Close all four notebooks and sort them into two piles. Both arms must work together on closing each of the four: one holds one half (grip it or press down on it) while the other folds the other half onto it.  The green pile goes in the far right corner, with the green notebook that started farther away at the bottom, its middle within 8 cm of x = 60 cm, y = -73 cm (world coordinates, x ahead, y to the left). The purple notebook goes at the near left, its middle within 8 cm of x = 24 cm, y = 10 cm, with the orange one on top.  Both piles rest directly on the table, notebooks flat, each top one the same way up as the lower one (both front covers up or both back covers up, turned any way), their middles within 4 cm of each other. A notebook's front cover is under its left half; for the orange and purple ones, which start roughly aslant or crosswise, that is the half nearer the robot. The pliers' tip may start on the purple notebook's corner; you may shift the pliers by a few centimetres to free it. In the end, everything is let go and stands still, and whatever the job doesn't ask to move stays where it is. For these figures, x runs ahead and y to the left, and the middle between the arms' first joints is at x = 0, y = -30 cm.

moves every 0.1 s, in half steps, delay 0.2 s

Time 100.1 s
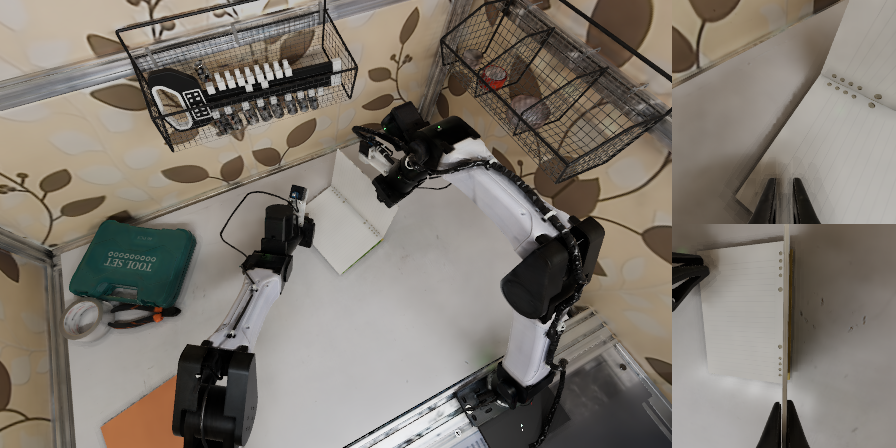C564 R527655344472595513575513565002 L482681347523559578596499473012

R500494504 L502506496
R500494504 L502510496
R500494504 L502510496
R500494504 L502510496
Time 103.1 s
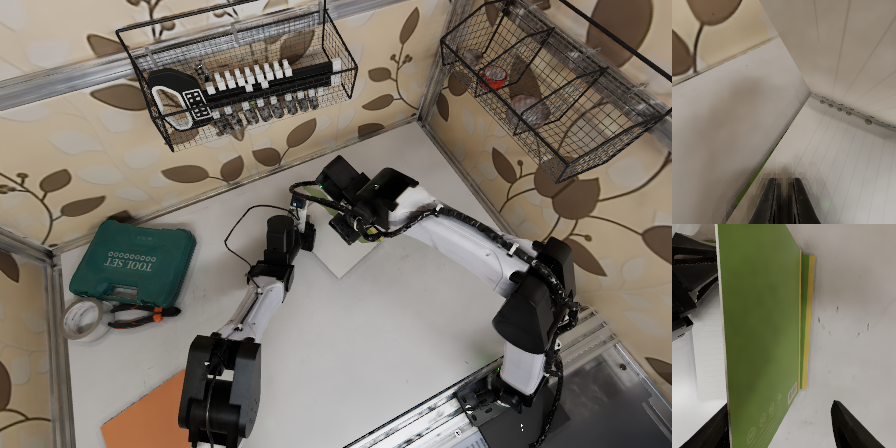C564 R512662332495593537572478565072 L481687345524552582596500472012

R470592470501504494500 L431452389488492503500
R470598474501504494500 L430438386493490501500
R475606479499504493500 L435414395502490501500
R482588482497504492500 L441398402508490502500
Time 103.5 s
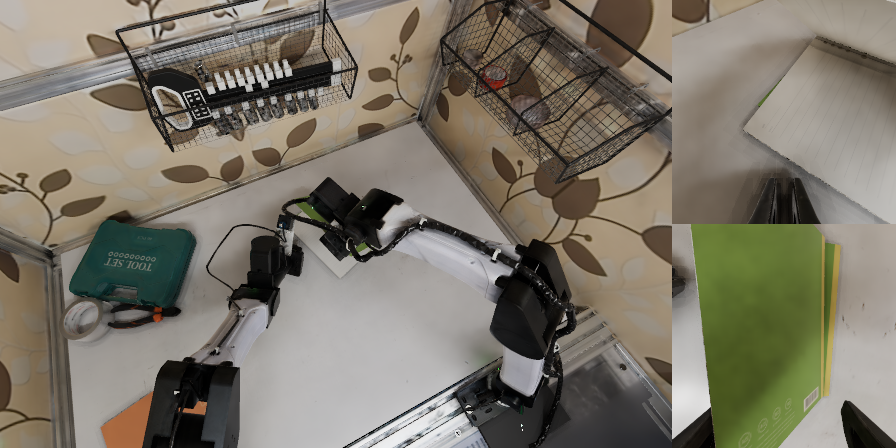C564 R508669327495592538572477565080 L473689328521563575597498475012

R485566484499506493500 L443386410515492501500
R484542483499504493500 L444376418520492501500
R484532479500504491500 L446376418521492502500
R484514474494504495500 L452386424521494502500
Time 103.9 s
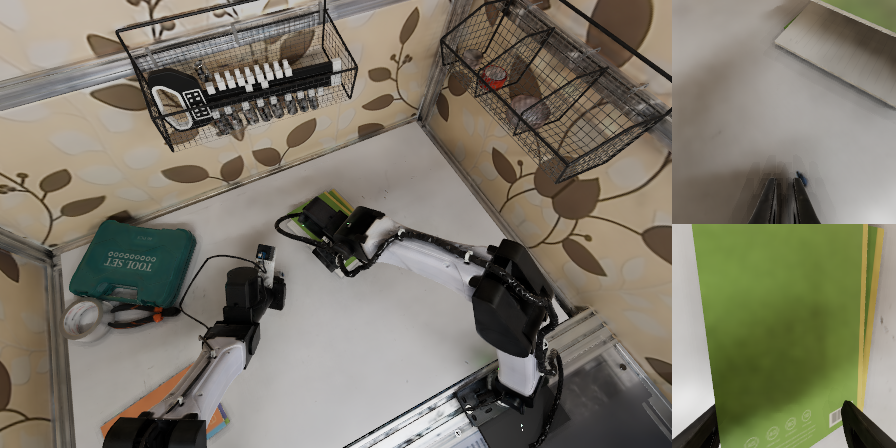C564 R503678324494592538573478565080 L463685304516570570598497482012

R483496476489504499500 L459398429521496502500
R492470480485504504500 L468412447519498502500
R498458481480502508500 L475420459519498502500
R507472481481500502500 L487428485519500502500
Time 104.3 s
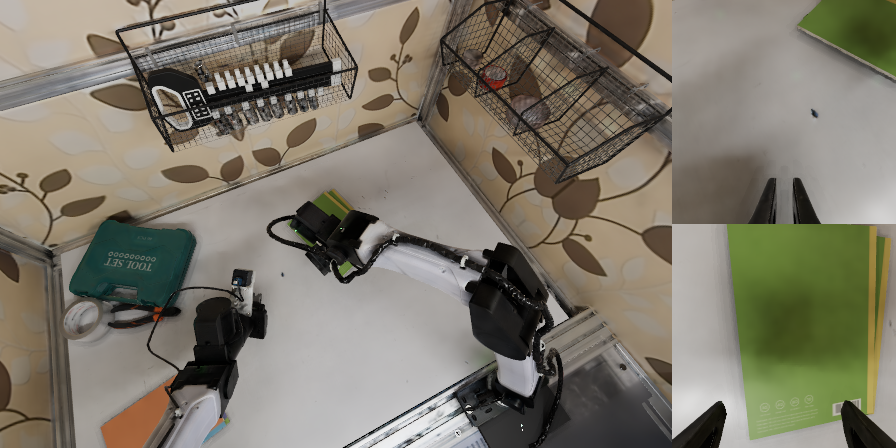C564 R500676323492592538574480564080 L456679291512569571599497486012

R511484481485500499500 L494434499520500501500
R513492486490502497500 L497436512520502501500
R514496489493502497500 L496438513520502501500
R512496493495502496500 L495436515520500501500
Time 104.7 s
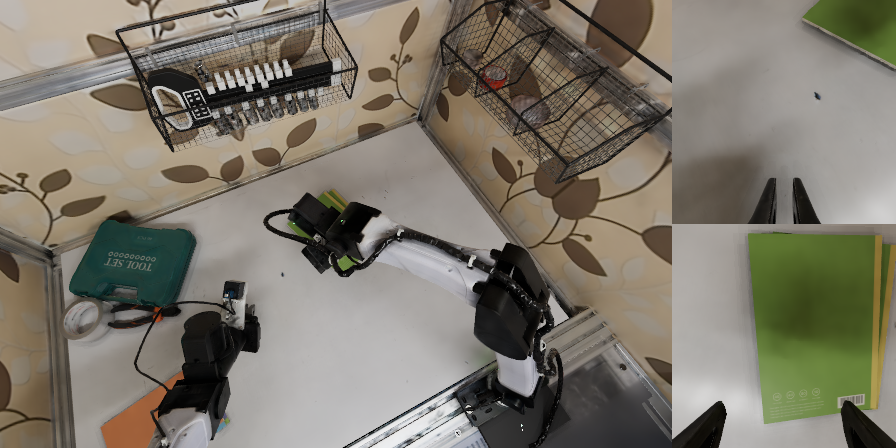C564 R498672321488594532574487566080 L454677286511570571599498486012

R512494493495502496500 L495436515521500502500
R509494495 L497440516520500501500
R505494498 L498454514515500501500
R502494501 L499472511511500501500
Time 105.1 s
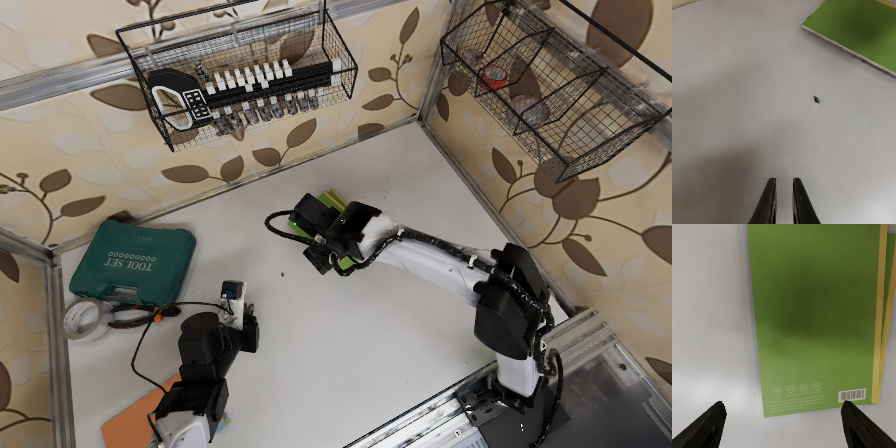C564 R499673320490595530574487566080 L454674286511568573599498486012

L500486509506500501500
L499490506
L500492504
L500494504
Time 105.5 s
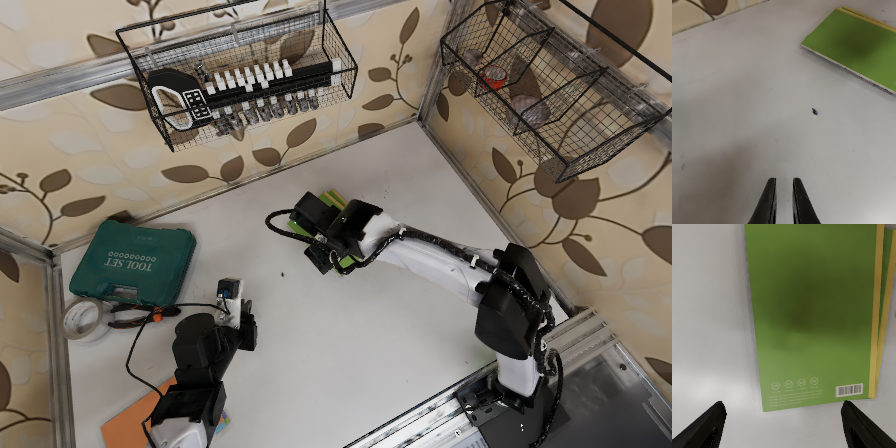C564 R500672320491595530574487566080 L454670287511564576599499486012

L500496504
L499496502
L499496502
hold
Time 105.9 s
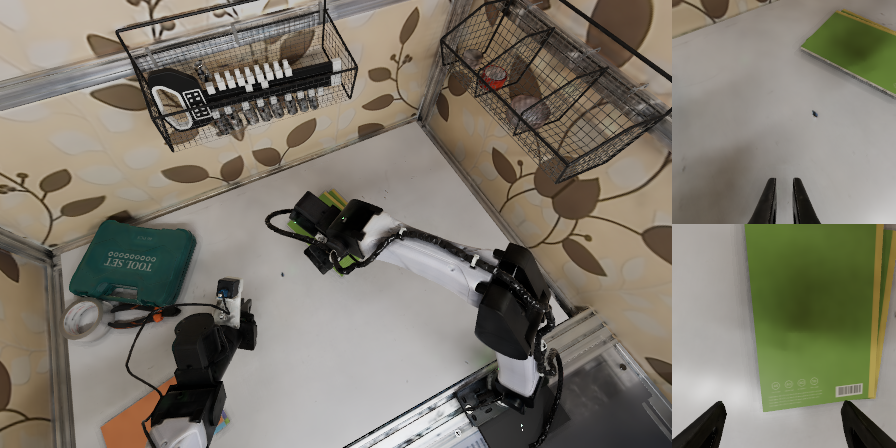C564 R500672320491595530574487566080 L454670287511564576599499486012

hold
R494510508510496507500 L499498502500500500540
R488516516521492512500 L499498502500500500540
R475530534536486522505 L499498502500500500540
R460538552550482526505 L499498502500500500534
R452538559556480531500 L500500500500500500525
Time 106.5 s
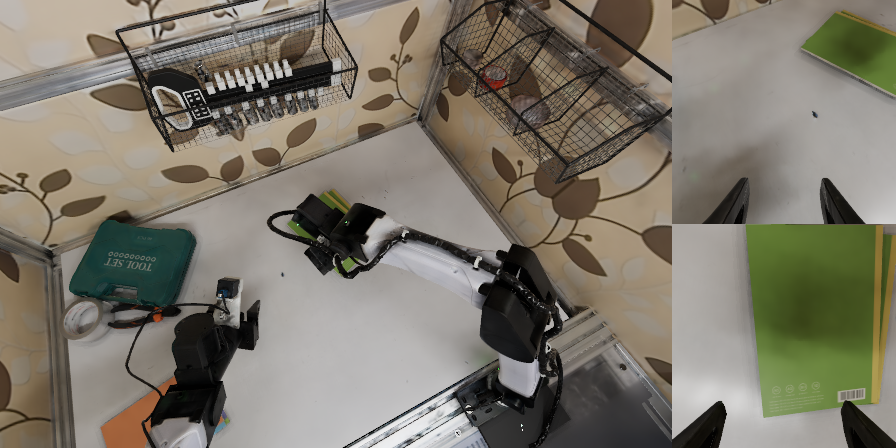C564 R500673320487594533574487566081 L454669287511563576599499486055

R450532558557478534500 L500500500500500500509
R456512550551482532500
R459494543547484532500
R465478536537490525500
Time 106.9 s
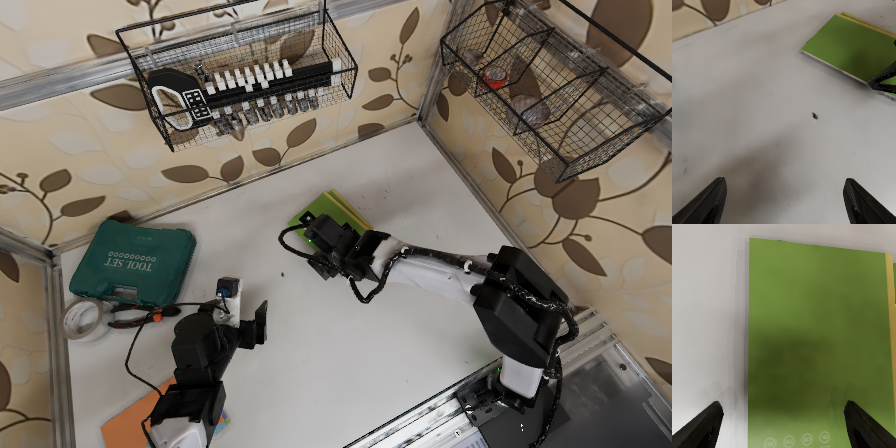C564 R497685324472583549569482570084 L454669288511563577599499486085

R475476528527494518500
R484478519517498511500
R494488513513498506500
R501494507508500502500
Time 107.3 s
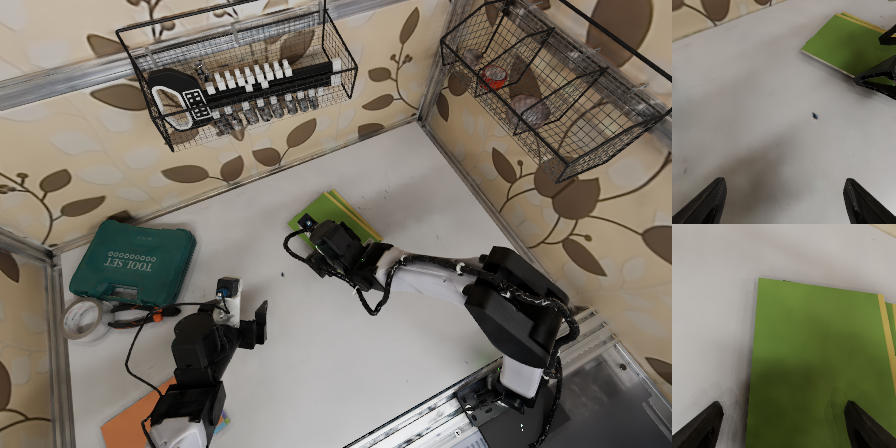C564 R493683328463574556568481571084 L454669288511563577599499486085

R502498505508500502500
R505500504
R504502502
hold
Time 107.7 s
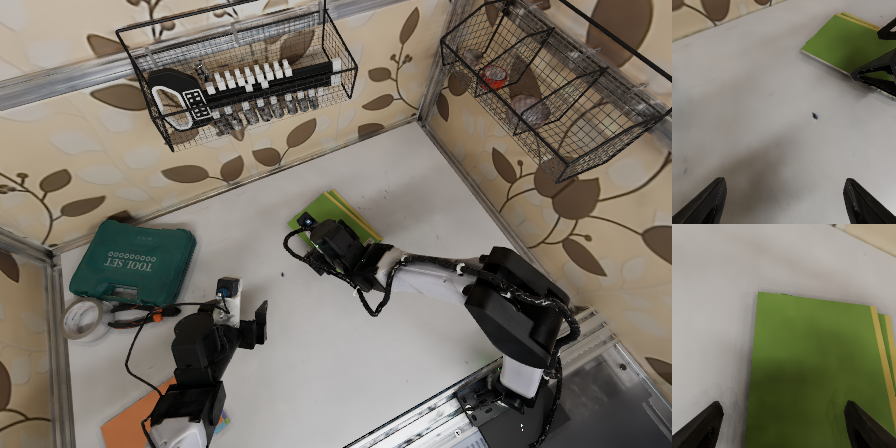C564 R492682329461571559568479570084 L454669288511563577599499486085

hold
hold
hold
hold
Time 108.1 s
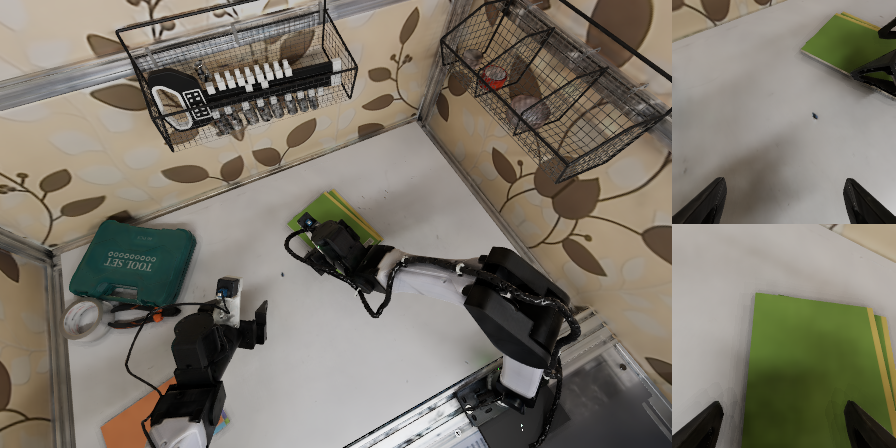C564 R492682329461570560569479570084 L454669288511563577599499486085

hold
R499508497
R497514496
R497518496
R496524494
R496528494
R496532494
R495536496
